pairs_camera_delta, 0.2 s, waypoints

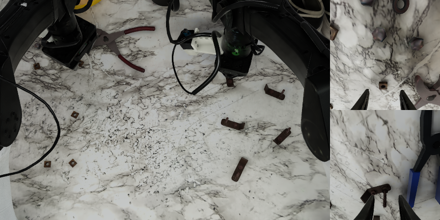R 143 -93 912, 2 35 94, 26 -91 33, 34. L -191 -114 932, 3 35 94, 52 -80 28, 44. Camera 858, -1 -35 -94

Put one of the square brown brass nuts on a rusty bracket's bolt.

R: position x=+0 y=+0 z=+0 grip=+1 | L: position x=+0 y=+3 z=+6 rotation rx=-0.2 ry=-0.1 rz=+0.1 grip=+1
